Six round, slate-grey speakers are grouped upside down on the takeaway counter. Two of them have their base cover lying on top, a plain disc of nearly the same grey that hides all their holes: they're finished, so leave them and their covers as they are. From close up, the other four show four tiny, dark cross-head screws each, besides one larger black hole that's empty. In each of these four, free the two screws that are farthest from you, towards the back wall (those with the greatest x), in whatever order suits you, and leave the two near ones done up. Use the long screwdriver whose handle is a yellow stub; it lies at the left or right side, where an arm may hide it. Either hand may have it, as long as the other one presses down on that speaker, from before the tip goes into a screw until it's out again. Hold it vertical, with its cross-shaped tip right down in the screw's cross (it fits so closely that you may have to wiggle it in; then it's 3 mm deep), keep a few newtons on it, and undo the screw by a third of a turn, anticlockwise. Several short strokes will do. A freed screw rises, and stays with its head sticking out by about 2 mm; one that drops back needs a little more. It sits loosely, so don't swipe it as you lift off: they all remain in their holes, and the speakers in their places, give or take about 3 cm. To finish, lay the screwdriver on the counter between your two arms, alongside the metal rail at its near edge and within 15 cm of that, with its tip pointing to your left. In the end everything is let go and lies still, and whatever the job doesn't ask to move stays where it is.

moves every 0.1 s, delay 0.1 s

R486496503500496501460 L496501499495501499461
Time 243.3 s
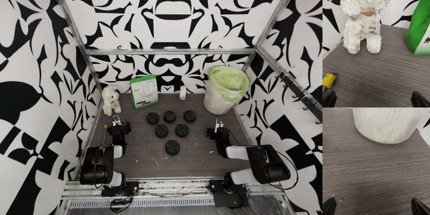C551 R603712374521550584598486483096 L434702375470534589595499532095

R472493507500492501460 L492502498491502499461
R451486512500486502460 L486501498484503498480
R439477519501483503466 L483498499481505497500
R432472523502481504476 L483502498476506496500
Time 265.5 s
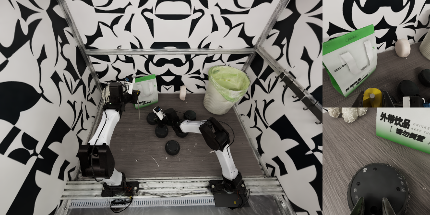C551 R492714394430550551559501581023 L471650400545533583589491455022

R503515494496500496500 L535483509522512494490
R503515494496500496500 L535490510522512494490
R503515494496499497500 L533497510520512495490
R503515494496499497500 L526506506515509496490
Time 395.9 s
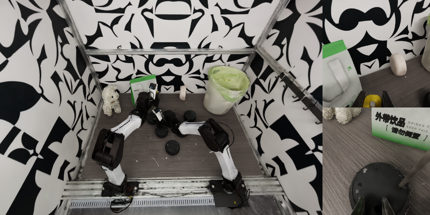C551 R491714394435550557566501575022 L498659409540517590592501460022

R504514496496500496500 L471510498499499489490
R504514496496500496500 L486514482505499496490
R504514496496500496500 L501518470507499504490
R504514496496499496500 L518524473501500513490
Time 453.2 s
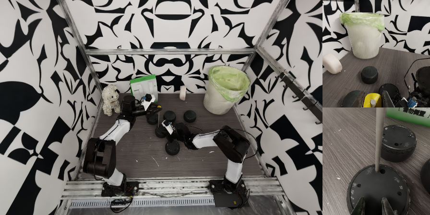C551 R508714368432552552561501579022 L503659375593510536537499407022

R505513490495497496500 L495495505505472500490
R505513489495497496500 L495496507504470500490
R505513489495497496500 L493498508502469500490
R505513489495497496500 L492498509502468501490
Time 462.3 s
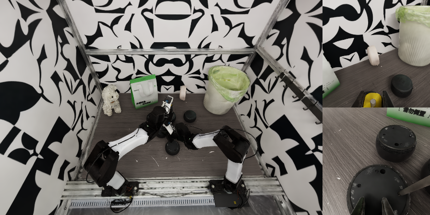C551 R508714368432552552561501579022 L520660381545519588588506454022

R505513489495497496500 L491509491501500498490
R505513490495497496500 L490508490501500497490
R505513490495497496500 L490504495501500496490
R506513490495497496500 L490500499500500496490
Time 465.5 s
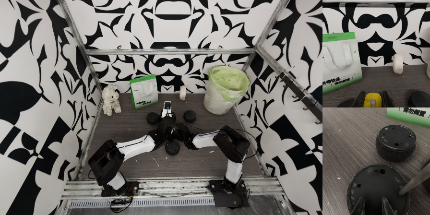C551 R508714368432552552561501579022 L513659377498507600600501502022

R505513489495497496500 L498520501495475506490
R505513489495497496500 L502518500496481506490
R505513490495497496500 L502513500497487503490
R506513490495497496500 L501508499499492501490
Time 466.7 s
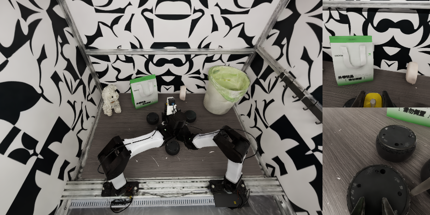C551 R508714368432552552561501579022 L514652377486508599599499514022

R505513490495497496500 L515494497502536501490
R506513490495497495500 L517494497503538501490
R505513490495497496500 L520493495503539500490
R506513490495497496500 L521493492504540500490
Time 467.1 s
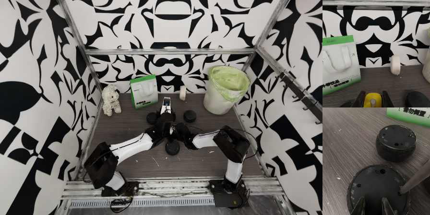C551 R508714368432552552561501579022 L513654377517510598599500483022

R505513490495497496500 L521492490504541500490
R505513490495497496500 L521491488505542500490
R505513490495497496500 L521490486505542499490
R505513490495497496500 L520490484505542499490
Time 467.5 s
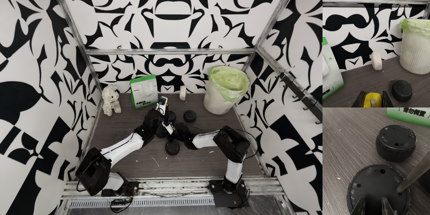C551 R508714368432552552561501579022 L513654377549511587587499451022

R506513490495497496500 L518491483505542499490
R506513490495497495500 L517491482506542499490
R505513490495497496500 L515492482506542499490
R505513489495497496500 L515493484506542499490
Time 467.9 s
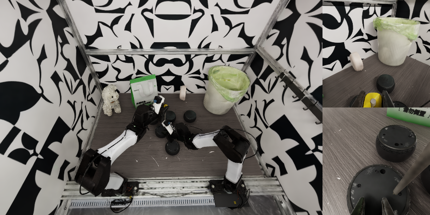C551 R508714368432552552561501579022 L513655374575511565565498424022

R506513490495497495500 L514491487506541499490
R505513490495497496500 L511488489507539499490
R505513490495497496500 L508495494507532499490
R506513490495497495500 L506505498505524500490
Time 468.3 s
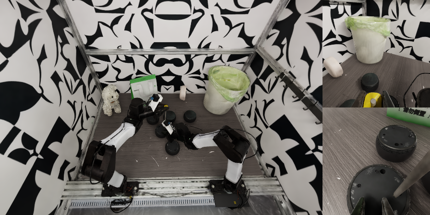C551 R508714368432552552561501579022 L513655374592508537537499407022

R506513490495497496500 L506507498503516500490
R506513490495497496500 L506502498503510500490
R505513489495497495500 L505496498504506499490
R505513489495497496500 L504496501504504499490
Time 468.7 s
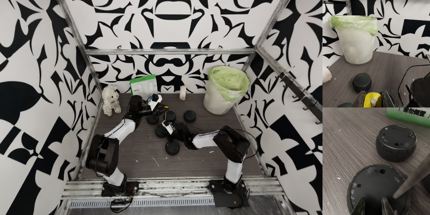C551 R508714368432552552561501579022 L514657373596508527527498404022

R506513490495497496500 L504496503503503500490
R506513490495497496500 L504496503503503500490
R505513490495497496500 L503497504503502500490
R505513490495497496500 L502498502
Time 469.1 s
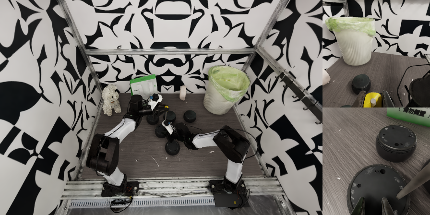C551 R508714368432552552561501579022 L514657373597507525525500403022

R505513489495497496500
R505513490495497496500
R506513490495497496500
R506513490495497495500
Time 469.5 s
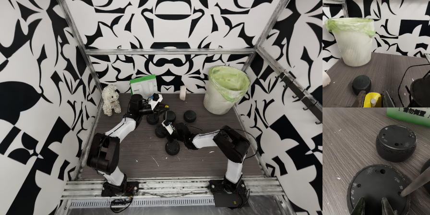C551 R508714368432552552561501579022 L514656374597507524524501403022

R506513489495497495500
R505513490495497496500
R505513490495497496500 L506503505497500503490
R505513490495497496500 L512506510494500505490
R506513489495497495500 L510506509494499505490
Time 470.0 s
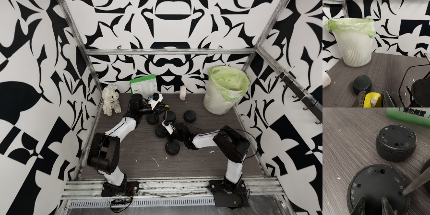C551 R508714368432552552561501579022 L515656376597508524524501403022

R506513490495497496500 L507509504495499504490
R506513490495497496500 L502511500495498503490
R506513490495497495500 L501508501497498502490
R505513489495497495500 L501506501498498502490
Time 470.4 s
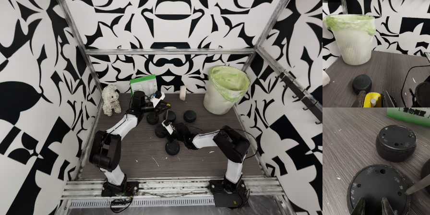C551 R508714368432552552561501579022 L517656376597511523523499403022

R505513490495497496500 L501505501
R506513490495497496500 L501506500
R505513489495497496500 L501505500
R505513490495497496500 L500510500496499501490
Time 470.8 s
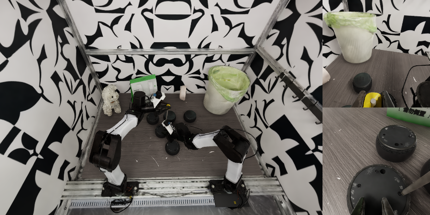C551 R508714368432552552561501579022 L517658377596513524525498403022

R505513490495497495500 L499516500494499502490
R506513489495497496500 L502515503492500503490
R506513490495497496500 L505512506491500503490
R506513490495497496500 L496509508492500498490
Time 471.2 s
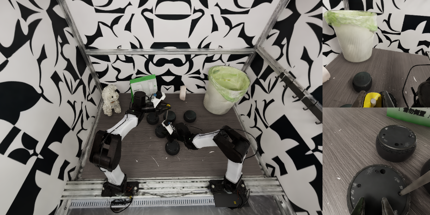C551 R508714368432552552561501579022 L517658378596514524525496403022

R505513490495497496500 L487506508495500494490
R506513490495497495500 L485510496499499494490
R505513490495497496500 L488513484503500496490
R505513489495497496500 L500518479503500504490
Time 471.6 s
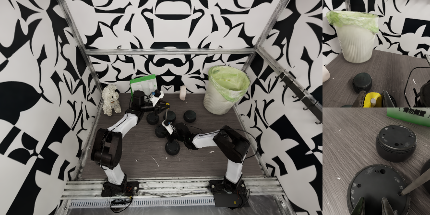C551 R508714368432552552561501579022 L515658378597509524525496403022

R505513490495497495500 L509522480500499511490
R505513490495497496500 L514521492494499512490
R505513490495497496500 L516518502488499512490
R506513490495497495500 L504512515486499505490
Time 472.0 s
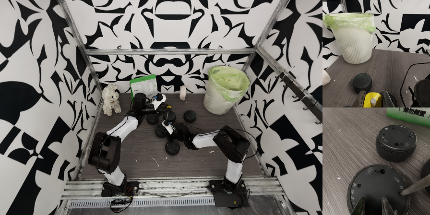C551 R508714368432552552561501579022 L519658375596515524524501403022

R505513490495497496500 L493507523486499498490
R506513490495497496500 L482505514492499493490
R506513490495497496500 L475505506497499489490
R505513489495497496500 L483510490502499493490
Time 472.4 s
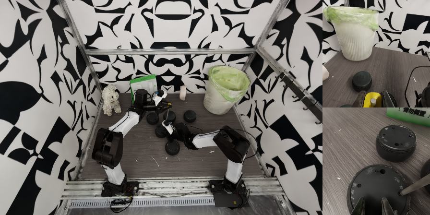C551 R508714368432552552561501579022 L517658380596513524525493403022

R505513489495497496500 L494515477505499499490
R505513490495497496500 L509519476503499507490
R506513490495497495500 L518523480498499513490
R506513490495497496500 L519520494492500512490
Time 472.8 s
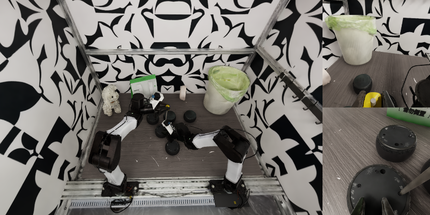C551 R508714368432552552561501579022 L517658375596510525525501403022

R505513490495497496500 L515516505486500510490
R505513490495497496500 L500512514485500503490
R505513489495497495500 L490509516487499498490
R506513490495497495500 L484507512490499495490
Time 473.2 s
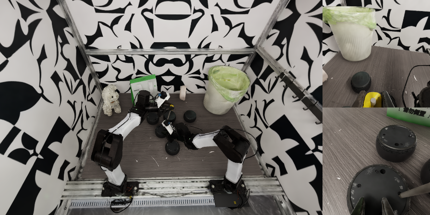C551 R508714368432552552561501579022 L521659378596518523524497403022

R506513490495497496500 L485506510492500495490
R505513490495497496500 L487507502496500496490
R505513489495497496500 L489507495500500497490
R506513490495497496500 L490507491502500497490
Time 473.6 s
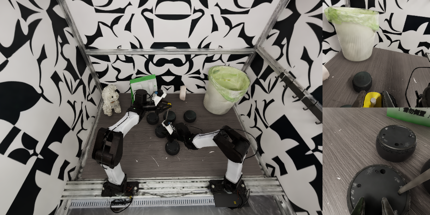C551 R508714368432552552561501579022 L518659380596514524525493403022

R506513490495497495500 L490507490
R505513490495497496500 L496505491502500500490
R505513490495497496500 L501503492502500502490
R506513490495497496500 L501503493
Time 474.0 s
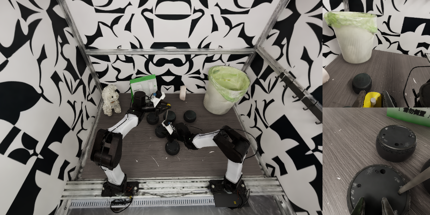C551 R508714368432552552561501579022 L517658378596512524524496403022

R506513490495497496500 L499503494
R505513490495497496500 L498503495
R505513489495497495500 L498503496
R506513490495497496500 L497503496
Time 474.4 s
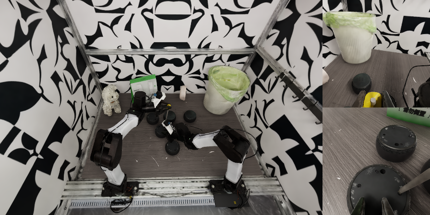C551 R508714368432552552561501579022 L518658377597512523524497403022

R506513490495498496500 L497503496
R506513490495498495500 L497503497
R505513490495497495500 L497503498
R506513490495497496500 L498503499
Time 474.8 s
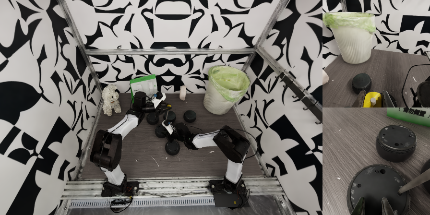C551 R508714368432552552561501579022 L518658376597512523523499403022

R506513490495497495500 L499503499
R505513490495497496500 L499503500
R506513490495497496500 L499503500
R505513489495497496500 L499503500
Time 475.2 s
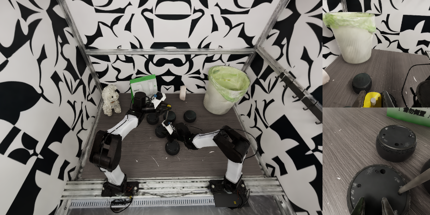C551 R508714368432552552561501579022 L517658376596513524524499403022

R505513489495497495500 L499503500
R506513490495497495500 L499503500
R506513490495497496500 L499503500
R506513490495498496500 L499503500
R505513490495497496500 L499503500
R506513490495497495500 L499503501
R506513490495498495500 L499503501
R506513490495498495500 L500503501
R506513490495497496500 L500503501
R506513490495497496500 L500503501
R506513490495497495500 L500503500
R505513490495497496500 L500503500
R506513490495498496500 L501485501505500498490
R506513490495497495500 L501467502513501496490
R506513490495497495500 L501468502512501496490
R506513490495497496500 L501468501512501496490
R506513490495498496500 L502468501512501496490
R506513490495497496500 L502468501513501497490
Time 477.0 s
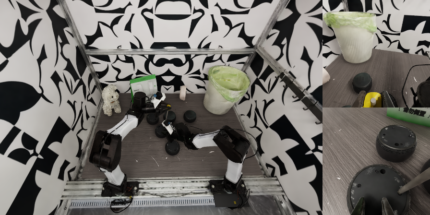C551 R508714368432552552561501579022 L517658376596513524525499403022

R505513490495497496500 L502468501513501497490
R506513490495498495500 L502468501513501497490
R506513490495497495500 L497472497511501496490
R506513490495497496500 L493478492507501496490
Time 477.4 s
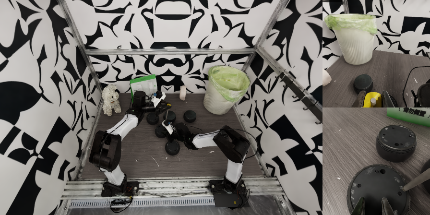C551 R508714368432552552561501579022 L517655377596511525525501403022

R506513490495498496500 L493485491505501496490
R505513490495497496500 L495496491502502497490
R505513490495497495500 L498507492500503499490
R506513490495498495500 L499512493
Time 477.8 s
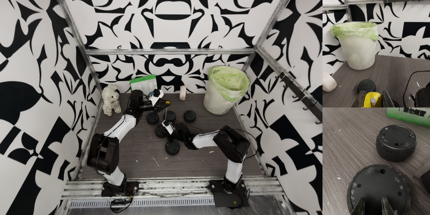C551 R508714368432552552561501579022 L515651376596508526526504404022

R506513490495498496500 L499512494
R505513490495497496500 L499513494500502499490
R506513490495497495500 L499513494
R506513490495498495500 L499511494
